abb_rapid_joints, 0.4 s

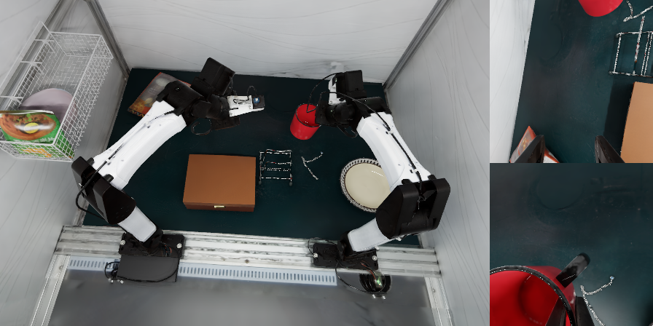R joints 13 89 81 -48 -2 17, 395 -211 222, 54 17 -82, -1 -98 -21, 9. L joints -37 91 97 -57 0 49, 337 61 295, 51 -37 -78, -86 -18 -48, 45. Camera -158 10 927, 46 2 -89, 6 -100 1
T_ROB_R: MoveAbsJ [13.3,89.1,81.4,-47.6,-2.1,17.4], vmax, fine, tool0;
T_ROB_R: g_MoveTo 8.9;
T_ROB_L: MoveAbsJ [-37.0,90.8,96.7,-56.9,-0.4,49.0], vmax, fine, tool0;
T_ROB_L: g_MoveTo 45.2;

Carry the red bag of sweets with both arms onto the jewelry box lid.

T_ROB_R: MoveAbsJ [2.0,96.0,81.0,-43.1,7.1,40.1], vmax, fine, tool0;
T_ROB_R: g_MoveTo 0.0;
T_ROB_L: MoveAbsJ [-35.0,105.6,93.5,-55.7,-34.6,27.1], vmax, fine, tool0;
T_ROB_L: g_MoveTo 58.1;
